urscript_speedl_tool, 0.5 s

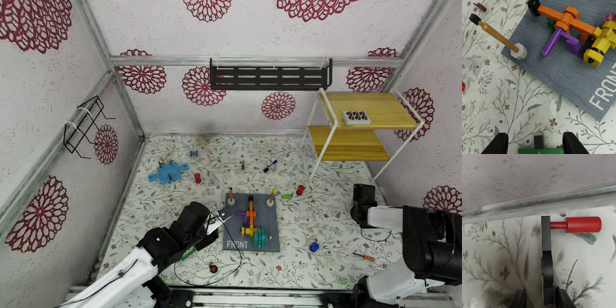R 546 800 366, 67 67 31, 4 38 -92, 27. L -73 694 285, 35 75 56, 51 35 -79, 44. Camera 833, -1 76 65, 100 1 0

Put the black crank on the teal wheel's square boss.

speedl(in_tool([0.000, 0.002, 0.001, 0.00, 0.00, 0.00]), a=5) # right
rq_move(181) # right
speedl(in_tool([0.000, 0.000, 0.000, 0.00, 0.00, 0.00]), a=5) # left
rq_move(137) # left
